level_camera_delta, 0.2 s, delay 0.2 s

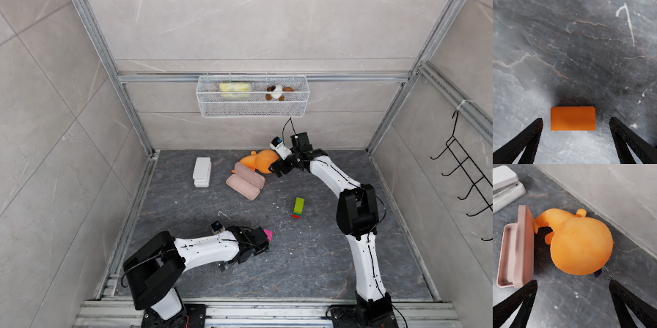R 136 786 672, -47 73 50, 72 -1 70, 94. L -72 859 309, -27 90 35, 77 -1 63, 82. Camera 901, 0 76 65, 100 1 0

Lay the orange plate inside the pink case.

R500500500500500500501 L495505494499499502501
